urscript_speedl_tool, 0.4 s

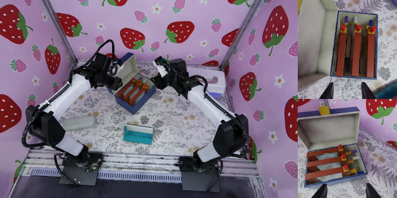R 45 640 568, -57 52 64, 75 -1 66, 52. L -159 678 555, 33 81 48, 84 -3 -53, 37. Camera 911, 1 83 56, 100 -1 0

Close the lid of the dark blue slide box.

speedl(in_tool([0.063, -0.035, 0.082, 0.12, 0.03, -0.06]), a=5) # right
rq_move(111) # right
speedl(in_tool([-0.082, -0.046, -0.068, 0.07, 0.04, -0.20]), a=5) # left
rq_move(149) # left
